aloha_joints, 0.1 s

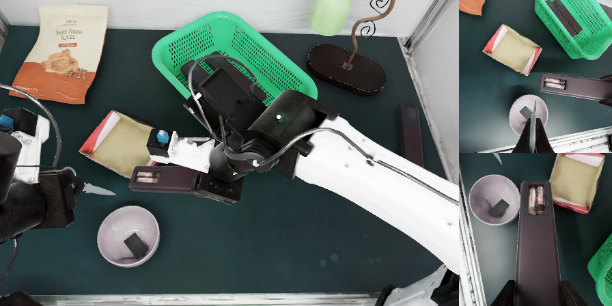R joints 51 96 89 -59 -9 -27, 227 20 193, 12 40 -91, 98 -18 5, 47. L joints -32 46 61 -65 -4 -32, 189 206 249, 58 -27 -77, -4 -95 30, 4. Camera -7 6 728, 47 -5 -88, -1 -100 5
[-0.550, 0.799, 1.068, -1.137, -0.065, -0.567, 0.04, 0.890, 1.683, 1.562, -1.034, -0.158, -0.470, 0.52]

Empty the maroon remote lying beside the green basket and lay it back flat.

[-0.362, 0.909, 1.120, -0.929, 0.127, -0.260, 0.00, 0.865, 1.723, 1.441, -0.738, -0.200, -0.370, 0.01]
